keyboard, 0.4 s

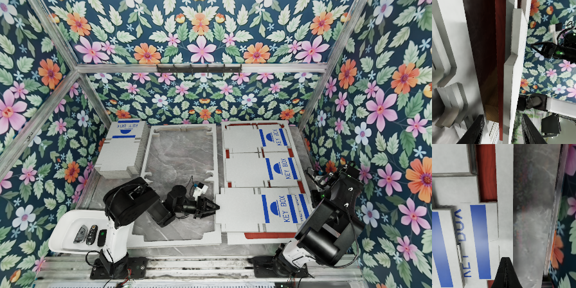R 418 820 327, -1 99 17, 100 1 0, 0. L -3 861 316, 97 24 -2, 24 -97 1, 44. Camera 916, 0 79 62, 100 0 0

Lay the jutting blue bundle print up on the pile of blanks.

R> d6 r8 w44 i2 L> d6
